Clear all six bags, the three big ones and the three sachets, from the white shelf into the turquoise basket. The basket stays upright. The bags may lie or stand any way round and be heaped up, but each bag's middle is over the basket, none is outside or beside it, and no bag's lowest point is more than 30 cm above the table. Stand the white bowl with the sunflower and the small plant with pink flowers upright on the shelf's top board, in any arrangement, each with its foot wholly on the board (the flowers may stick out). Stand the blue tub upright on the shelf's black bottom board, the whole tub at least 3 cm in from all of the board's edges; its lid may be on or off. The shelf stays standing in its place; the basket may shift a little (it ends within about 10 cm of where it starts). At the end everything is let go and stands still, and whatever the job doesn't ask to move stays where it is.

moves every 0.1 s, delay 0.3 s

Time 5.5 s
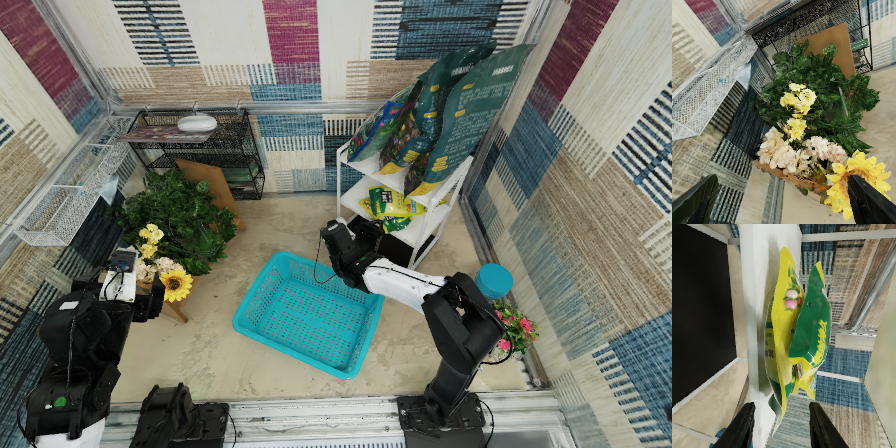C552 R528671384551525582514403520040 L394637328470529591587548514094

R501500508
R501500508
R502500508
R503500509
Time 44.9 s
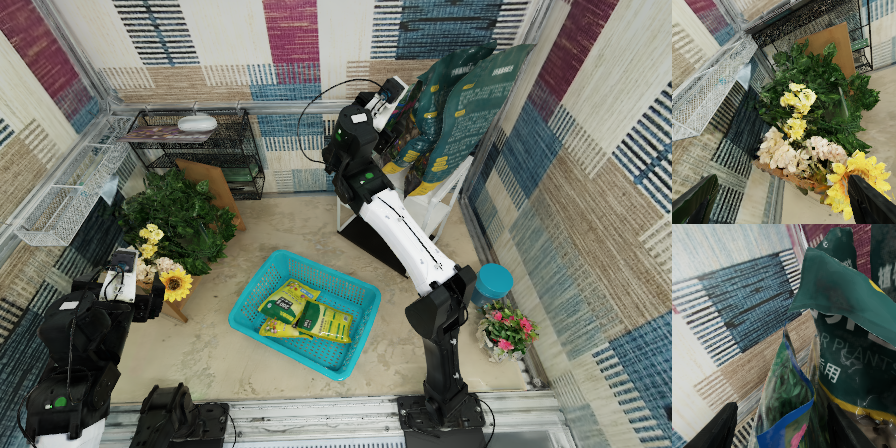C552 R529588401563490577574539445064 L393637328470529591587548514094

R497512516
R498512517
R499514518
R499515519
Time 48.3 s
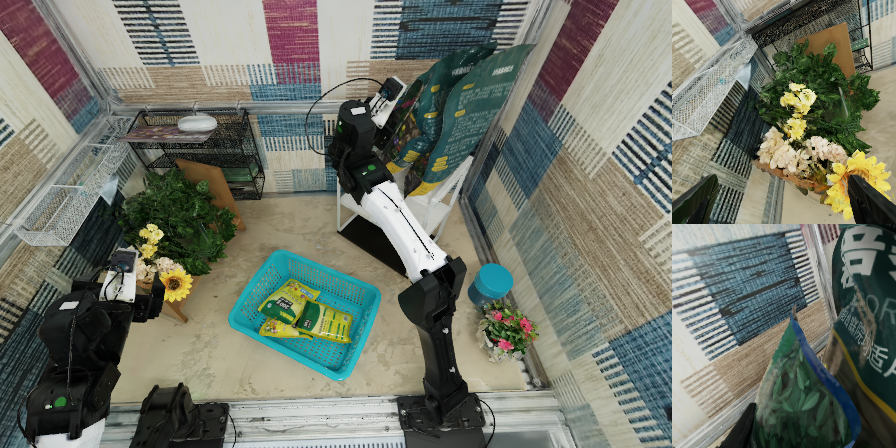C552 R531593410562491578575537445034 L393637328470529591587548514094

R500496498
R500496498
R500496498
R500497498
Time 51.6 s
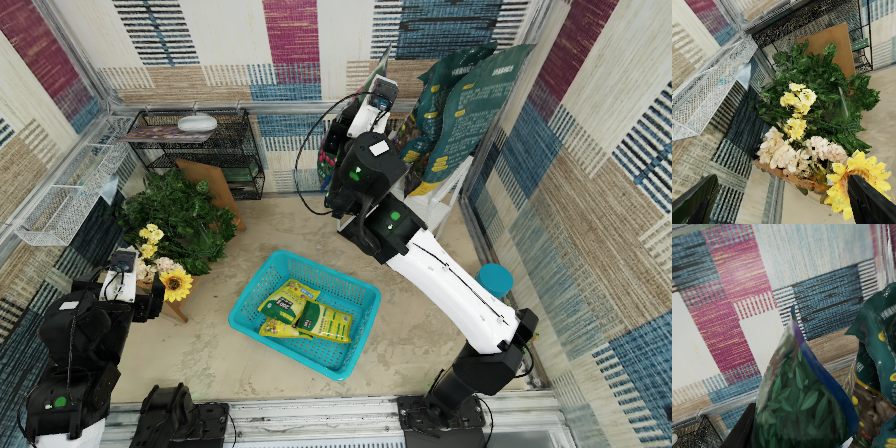C552 R512573368516481597594532491034 L393637328470529591587548514094

R515481455509486516490
R514487449507484515490
R514485459507487515490
R519482460507489517490
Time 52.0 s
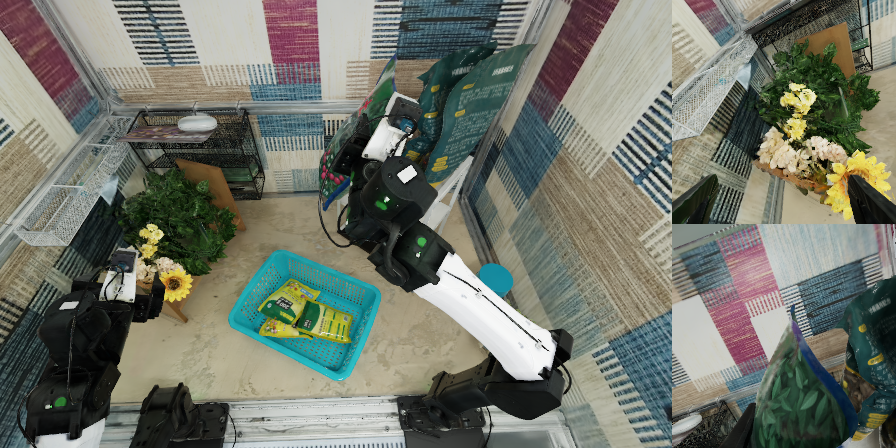C552 R514572358508481598593536499034 L393637328470529591587548514094

R520486458506489517490
R518491451506487516490
R516488463506489515490
R520492466505491516490
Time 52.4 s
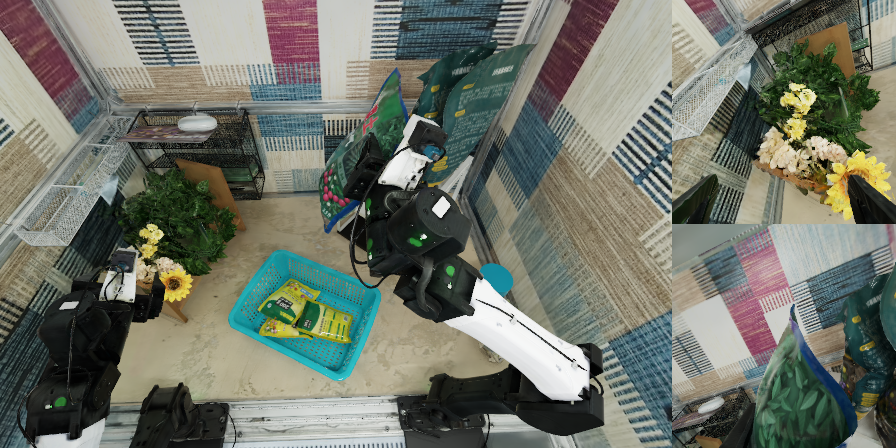C552 R516573344497481598591540510034 L393637328470529591587548514094

R519499466504492516490
R516508460503489515490
R513516467503490515490
R514520478502493516490
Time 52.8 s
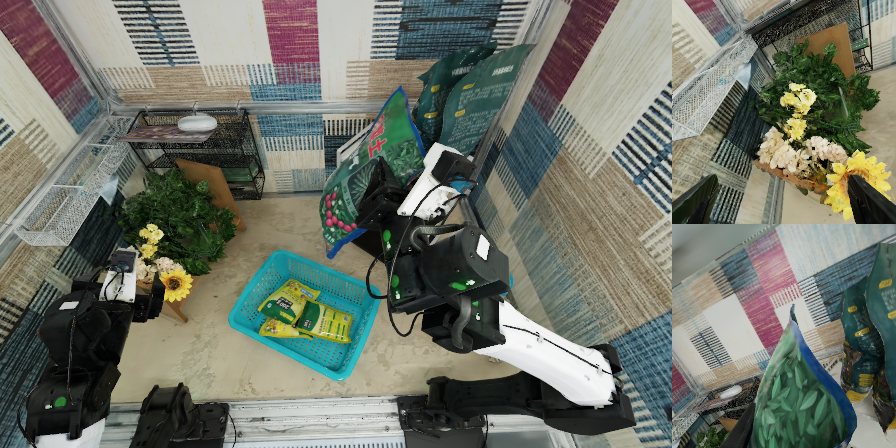C552 R519575334491480598588544517034 L393637328470529591587548514094

R514525484501495516490
R509528490501495515490
R504529494502495514490
R502530498502495513490
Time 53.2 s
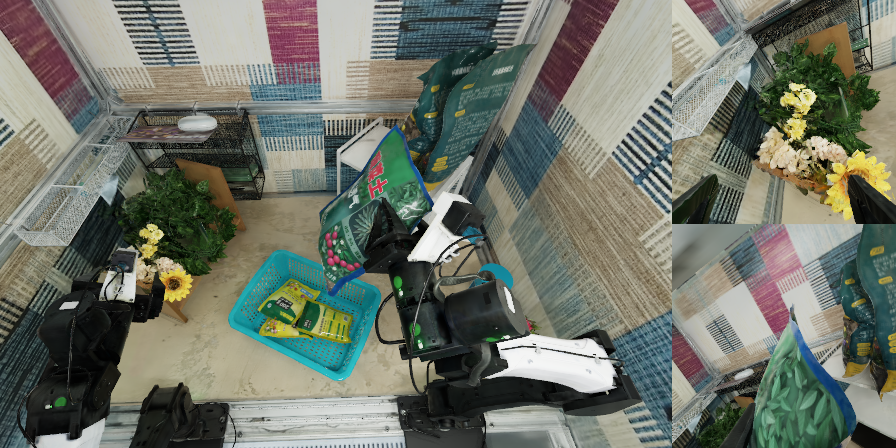C552 R520588325486483597585548521034 L393637328470529591587548514094

R500516498503494513490
R498517497504493513490
R496520498504493514490
R494530499503493513490
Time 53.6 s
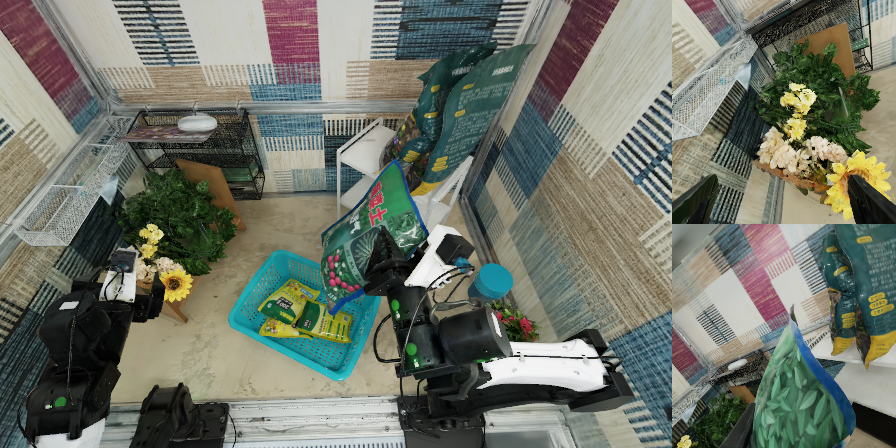C552 R520600324487486598584550519034 L393637328470529591587548514094

R494518499504493512490
R494518498503492512490
R494521498503492513490
R493530499502492513490
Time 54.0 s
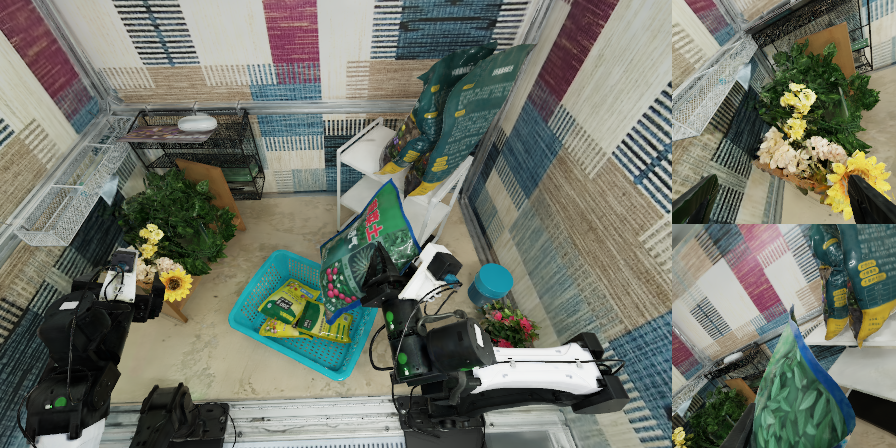C552 R519612325487488598583552518034 L393637328470529591587548514094

R492520499503493511490
R491520499503492512490
R492522498502492513490
R490531499502492514490
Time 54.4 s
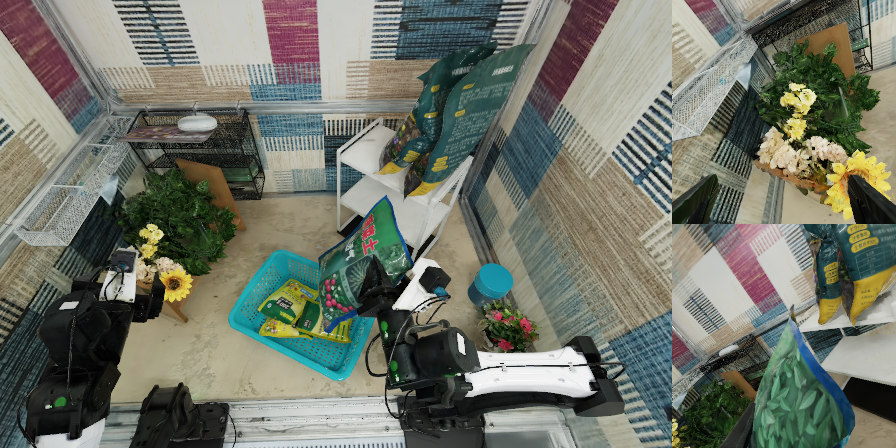C552 R518623325487489599583553517034 L393637328470529591587548514094

R491520498502491513490
R492516499502492515490
R492512499502491515490
R491516499502491514490
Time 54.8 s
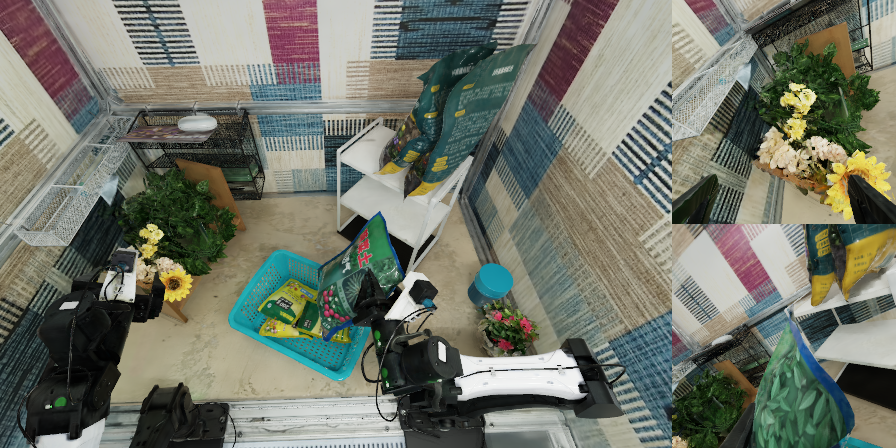C552 R517635326487491599583553516034 L393637328470529591587548514094

R490515498502491513490
R490511498502491513490
R491502498503492514490
R493499498502492514490
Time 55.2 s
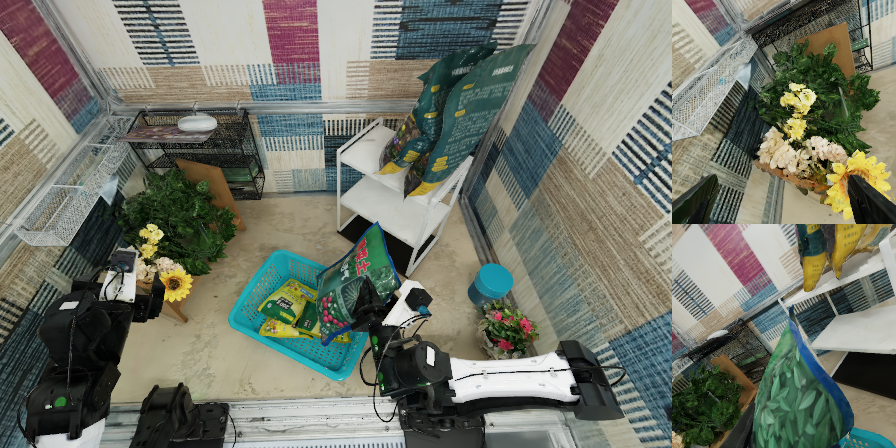C552 R516642326486493599582555516034 L393637328470529591587548514094

R493497498502492514490
R494499498502492514490
R494501498502493512490
R494502498502493512490
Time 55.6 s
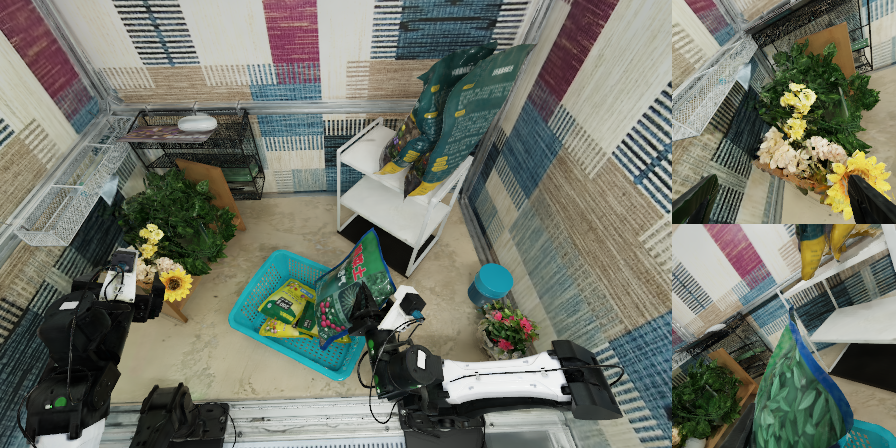C552 R515646326485493599581556516034 L393637328470529591587548514094

R494501498502493512490
R495498498502493513490
R495494498502493513490
R495492498502493513490
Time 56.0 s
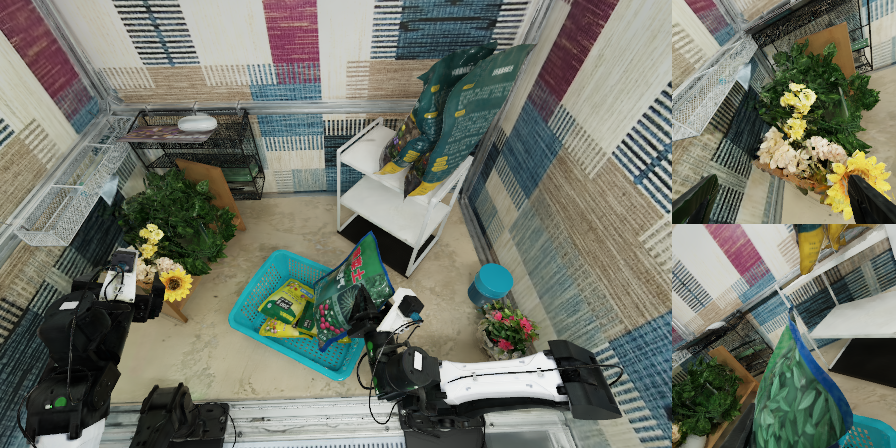C552 R515649326485493599581556516034 L393637328470529591587548514094

R496491498502494512490
R496491498503494512490
R496491498503494512490
R496492498502494510490
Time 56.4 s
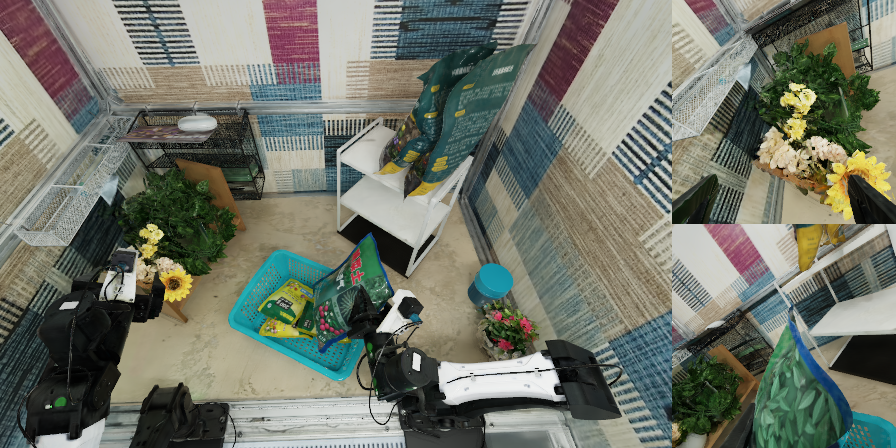C552 R514650326484493599581557517034 L393637328470529591587548514094

R497493499502495508490
R498495499501497505490
R499497500501498503490
hold
